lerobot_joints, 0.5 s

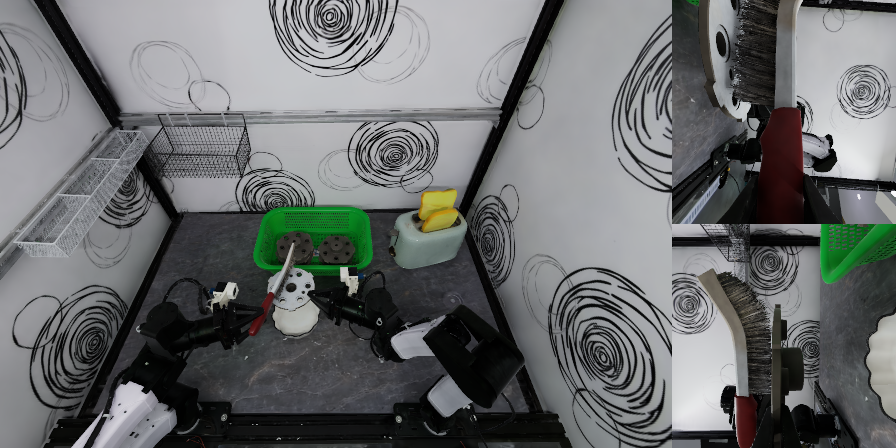R joints 39 87 20 68 -30 92, 241 0 183, 36 93 1, -1 2 -100, 6. L joints -17 27 15 8 54 -90, 161 114 233, 32 -95 -4, 7 -2 100, 31. Camera -148 -69 882, 67 1 -74, 0 -100 -1
{"right_j1.pos": 38.5, "right_j2.pos": 86.6, "right_j3.pos": 20.2, "right_j4.pos": 67.8, "right_j5.pos": -29.8, "right_j6.pos": 91.8, "right_grip.pos": 6, "left_j1.pos": -17.4, "left_j2.pos": 26.6, "left_j3.pos": 14.8, "left_j4.pos": 7.5, "left_j5.pos": 54.0, "left_j6.pos": -89.8, "left_grip.pos": 34}

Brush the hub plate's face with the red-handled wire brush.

{"right_j1.pos": 38.5, "right_j2.pos": 86.6, "right_j3.pos": 20.2, "right_j4.pos": 67.8, "right_j5.pos": -29.8, "right_j6.pos": 91.8, "right_grip.pos": 0, "left_j1.pos": -11.7, "left_j2.pos": 25.2, "left_j3.pos": 15.3, "left_j4.pos": 3.9, "left_j5.pos": 57.3, "left_j6.pos": -89.8, "left_grip.pos": 0}
